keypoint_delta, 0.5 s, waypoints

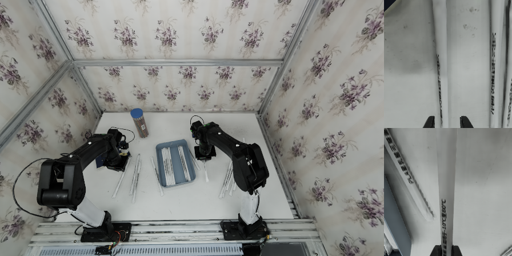R 76 784 443, 2 100 -1, 100 -2 10, 7. L -354 802 393, 1 100 -3, 99 -1 -14, 20. Camera 861, 1 76 65, 100 -1 0

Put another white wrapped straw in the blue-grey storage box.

R374505522503499497494499501 L499497498503499505494499507
